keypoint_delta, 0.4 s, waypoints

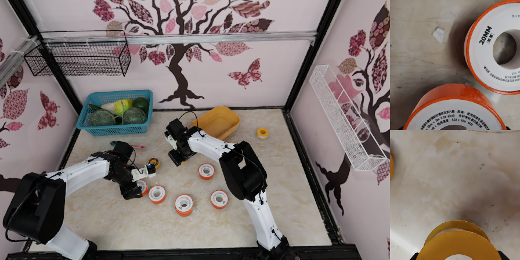R -79 815 527, -22 94 27, 77 0 63, 57. L -252 830 391, 24 97 7, 39 -3 -92, 67. Camera 875, -1 76 64, 100 2 0

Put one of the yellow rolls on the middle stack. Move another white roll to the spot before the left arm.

R517475436504499499477499496 L466479484507503541467500499
